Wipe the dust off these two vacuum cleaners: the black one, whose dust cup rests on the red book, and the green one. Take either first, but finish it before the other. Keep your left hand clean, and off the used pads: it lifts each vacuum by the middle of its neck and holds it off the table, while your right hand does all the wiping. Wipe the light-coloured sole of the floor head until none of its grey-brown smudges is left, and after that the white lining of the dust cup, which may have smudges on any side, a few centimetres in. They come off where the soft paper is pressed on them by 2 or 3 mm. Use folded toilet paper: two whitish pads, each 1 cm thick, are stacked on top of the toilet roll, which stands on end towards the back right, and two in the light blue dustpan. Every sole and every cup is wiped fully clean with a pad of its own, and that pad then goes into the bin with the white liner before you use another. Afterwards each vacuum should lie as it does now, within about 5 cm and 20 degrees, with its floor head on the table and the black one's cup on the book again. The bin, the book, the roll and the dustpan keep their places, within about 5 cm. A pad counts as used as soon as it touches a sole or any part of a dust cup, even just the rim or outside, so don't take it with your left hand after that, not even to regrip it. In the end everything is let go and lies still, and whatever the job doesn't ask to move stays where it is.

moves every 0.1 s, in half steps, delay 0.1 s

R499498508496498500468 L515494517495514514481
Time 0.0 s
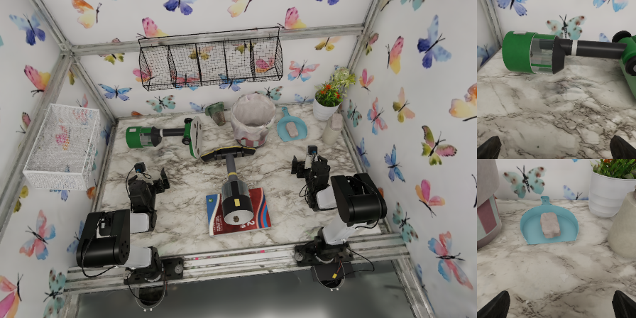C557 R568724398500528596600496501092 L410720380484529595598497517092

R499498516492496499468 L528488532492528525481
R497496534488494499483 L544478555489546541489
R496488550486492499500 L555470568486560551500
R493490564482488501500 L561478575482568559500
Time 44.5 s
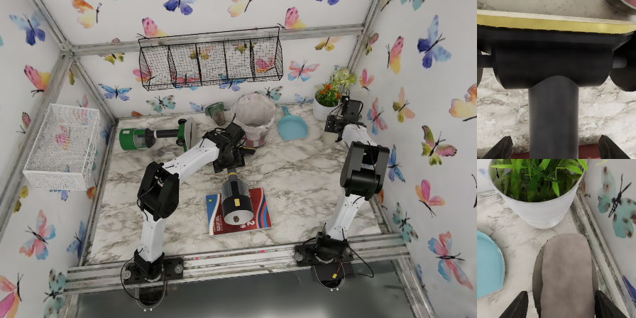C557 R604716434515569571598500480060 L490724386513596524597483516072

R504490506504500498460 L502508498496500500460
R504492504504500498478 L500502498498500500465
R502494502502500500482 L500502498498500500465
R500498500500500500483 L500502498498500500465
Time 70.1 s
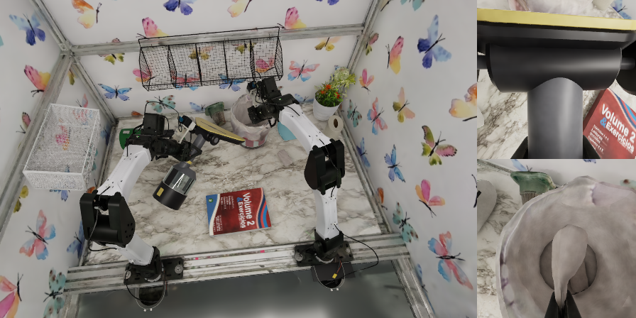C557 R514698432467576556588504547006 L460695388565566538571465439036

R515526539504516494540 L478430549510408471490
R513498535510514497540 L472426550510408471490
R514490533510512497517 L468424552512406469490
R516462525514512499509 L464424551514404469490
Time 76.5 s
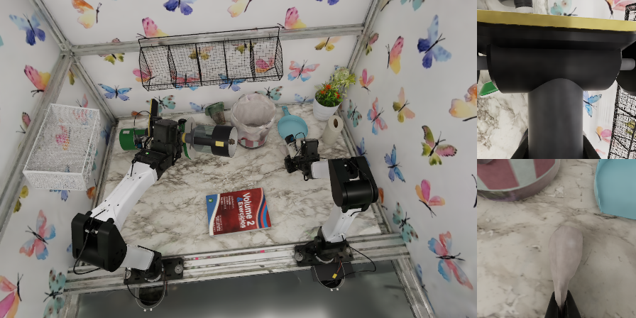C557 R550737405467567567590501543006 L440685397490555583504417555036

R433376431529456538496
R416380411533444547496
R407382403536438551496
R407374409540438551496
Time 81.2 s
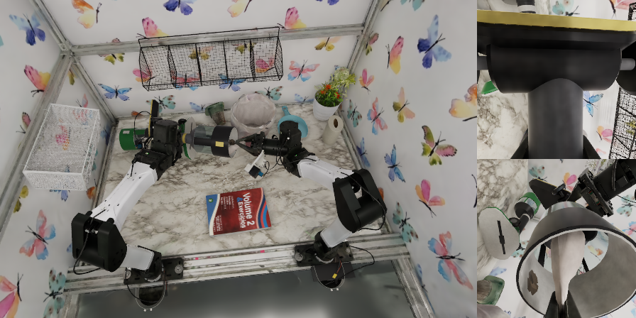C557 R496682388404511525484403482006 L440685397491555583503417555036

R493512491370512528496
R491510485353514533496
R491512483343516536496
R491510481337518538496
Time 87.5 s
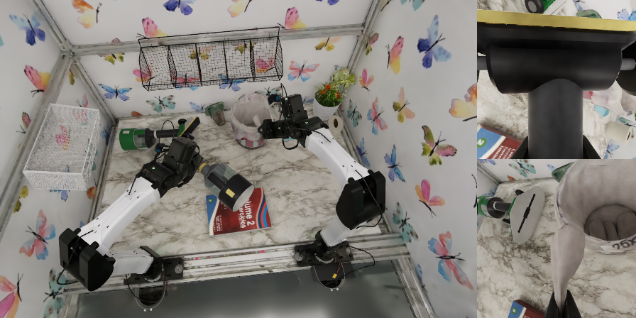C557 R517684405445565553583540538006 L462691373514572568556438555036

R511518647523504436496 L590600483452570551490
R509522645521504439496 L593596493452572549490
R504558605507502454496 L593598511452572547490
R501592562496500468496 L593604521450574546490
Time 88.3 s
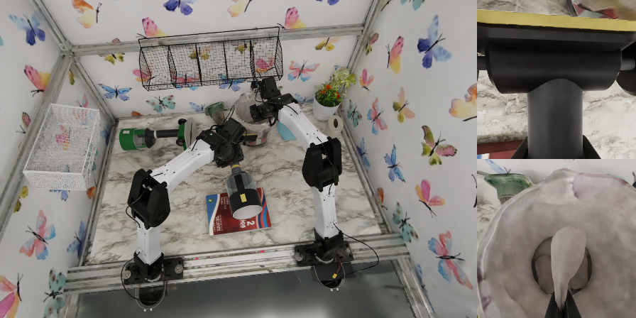C557 R517701437474577559592502538012 L493711386518591537594473520036

R494516506500500496540 L474602474472512520490
R494508504502500498517 L472592474477508516490
R496490500504500498509 L468584468477504516490
R496472494506498500500 L467580461475504516490
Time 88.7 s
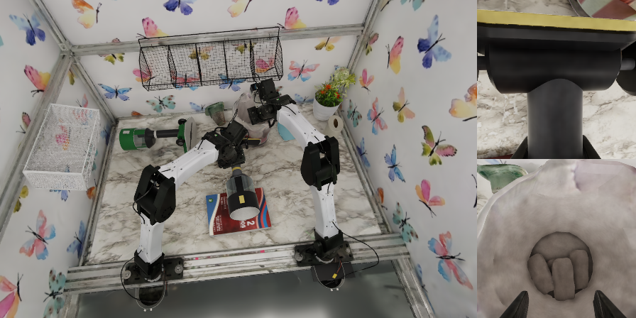C557 R517703437475577558592501538059 L495717388518592535596475516036

R501442484508498501500 L469572460475504518490
R506412478512498503500 L469568462475504518490
R506394472514500505500 L467568461475502518537
R506382472516500505500 L467568461473502518537
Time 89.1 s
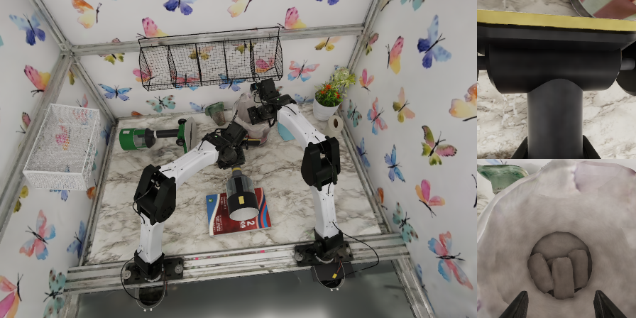C557 R517702437475577558592501539060 L495718388518592535596475515036

R503400480514500505500 L467564461475502516531
R503432484508500503500 L467564459475502518500
R503462486 L467536455477502516500
R503474486 L473494456481500513500
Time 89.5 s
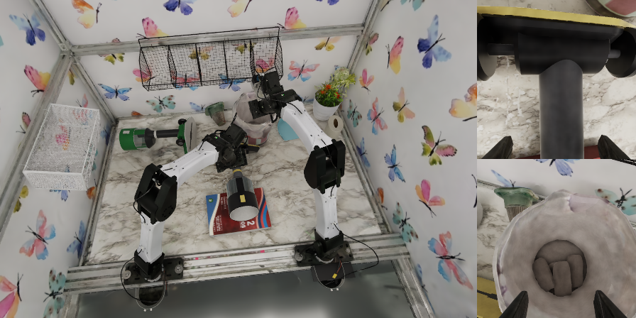C557 R518690435473573563592501539060 L493722387517593532596477515071

R501474488 L477436460489500507500
R501470490 L479394462494500504500
R501472492 L482376469
R498474494 L486376473
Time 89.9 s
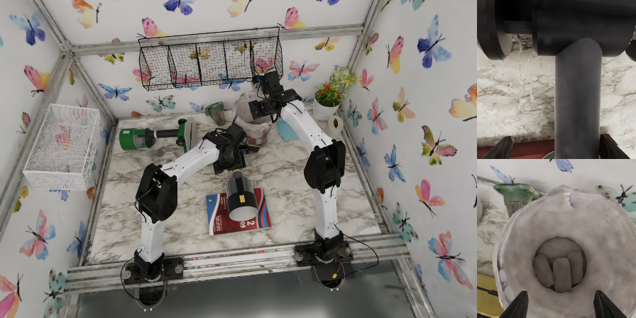C557 R518690434474574562592501539060 L490722383512596524597484516071

R500478496 L486408473
R500486498 L484444471
R502496500 L484468471496500504500
L488470477
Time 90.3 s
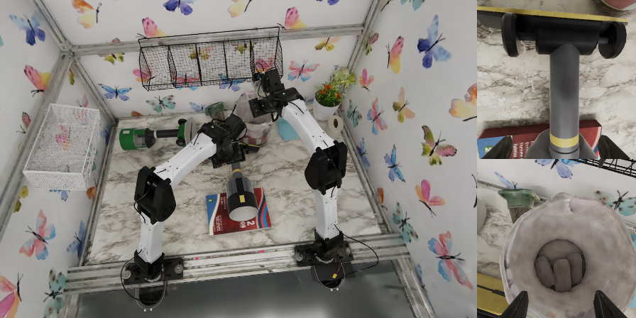C557 R518687433473573563592500539060 L490710383512596525597483516071

R500506500 L491468481
R500506502 L493468483
R500506500 L497468488
R500506500 L498472494
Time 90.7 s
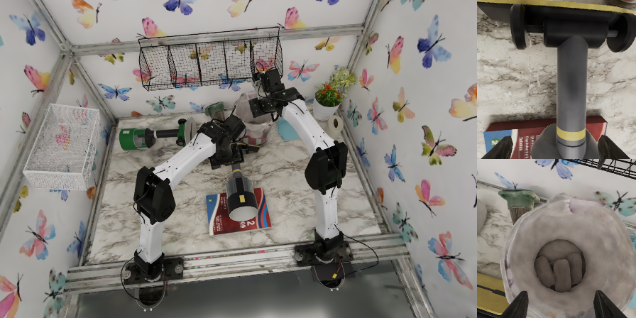C557 R518686433473573563592500539060 L488709381511597523598485516071

R500506500 L500482498
R500506502 L502496500
R500506500 L502504500
R500506500 L502506500
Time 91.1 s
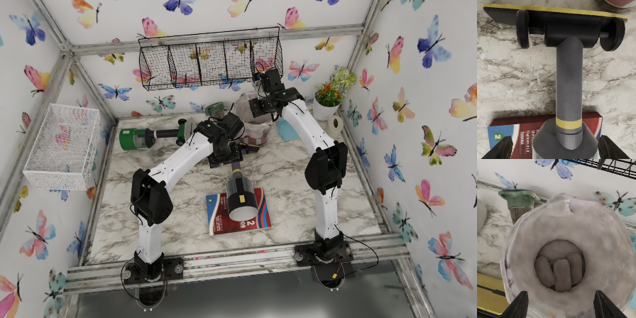C557 R518686433473573563592500539060 L488705380512596524597484516071

R500506500 L502506502
R500506500 L502504502
R500506500 L502504502
R500506500 L502504502
R500504502 L502504502
L502504502
L502504502
L502504502
L502506500
L500506500
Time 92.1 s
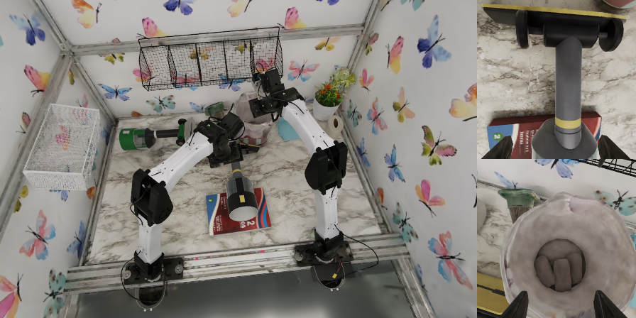C557 R518687433473573563592500539060 L488705380512596525597483516071

L500506502
L500506502
L500506502
L500506502
L500506502
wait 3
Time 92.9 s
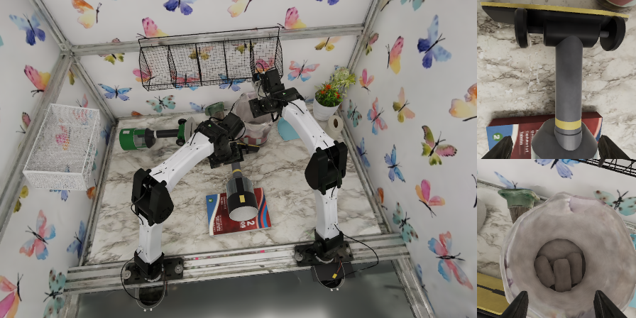C557 R518687433473573563592500539060 L488706380512596524597484516071

hold
hold
hold
R500504500
R500506500
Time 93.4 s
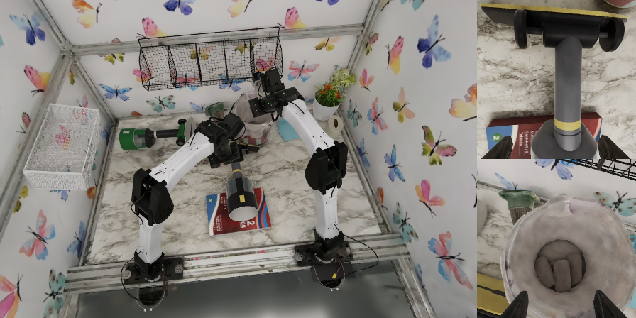C557 R518686433473573563592500539060 L489706380512596525597484516071

done
